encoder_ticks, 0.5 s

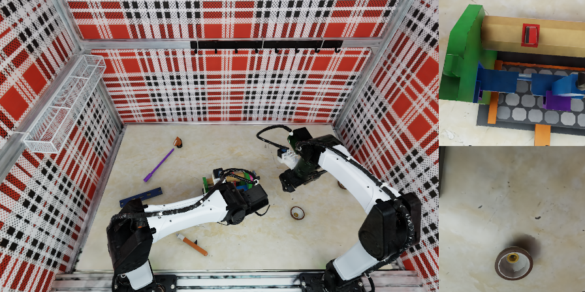R joints 18 94 81 -72 -1 -11, 298 -212 156, 9 3 -100, 46 -89 1, 76. L joints -63 97 76 -63 -38 -78, 239 57 152, 60 19 -78, 29 -96 -1, 41. Camera -121 64 886, 64 -1 -77, -1 -100 0
2252,3114,2971,1226,2040,1926,76,1334,3154,2917,1331,1618,1161,41

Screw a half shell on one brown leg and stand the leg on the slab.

2181,3020,2710,1345,2008,1702,82,1446,2876,2708,1131,1784,984,42
